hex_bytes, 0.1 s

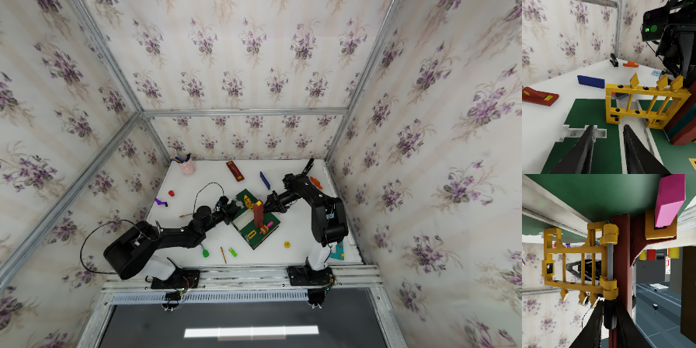R 15 712 382, -87 41 -29, 32 0 -95, 14. L -125 746 423, 72 19 66, 68 -1 -74, 33. Camera 883, 0 76 65, 100 0 0

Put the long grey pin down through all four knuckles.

7F97FF7FE8047FC7F9FFF8008008008008008009B8
